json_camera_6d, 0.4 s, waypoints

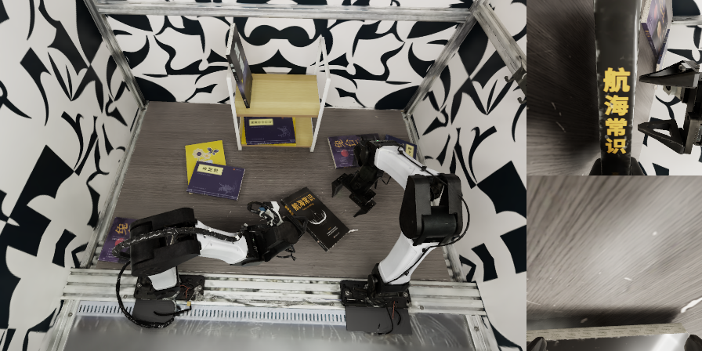R 276 95 934, -24 66 71, 66 65 -38, 89. L 123 145 869, 64 -28 71, 39 -68 -62, 13. Camera 904, 2 -50 -86
{"right": {"position": [0.276, 0.095, 0.934], "rotation": [0.713, -0.378, 0.590, 0.659, 0.651, -0.378], "gripper": 0.089}, "left": {"position": [0.123, 0.145, 0.869], "rotation": [-0.660, -0.677, 0.327, 0.391, -0.681, -0.619], "gripper": 0.013}}

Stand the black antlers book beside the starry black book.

{"right": {"position": [0.278, 0.092, 0.934], "rotation": [0.711, -0.392, 0.584, 0.663, 0.649, -0.372], "gripper": 0.090}, "left": {"position": [0.132, 0.133, 0.854], "rotation": [-0.667, -0.655, 0.354, 0.326, -0.684, -0.653], "gripper": 0.000}}
